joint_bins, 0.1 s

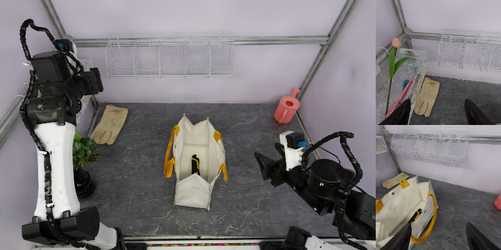R joints 52 37 59 -39 27 8, 202 -175 356, 89 38 -26, 39 -92 -2, 69. L joints 9 86 115 -48 2 1, 415 367 465, 93 12 -34, 13 -99 0, 69. Camera -115 59 866, 63 -1 -77, -1 -100 0

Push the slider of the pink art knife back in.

128 128 128 128 128 128 193 128 128 128 128 128 128 192
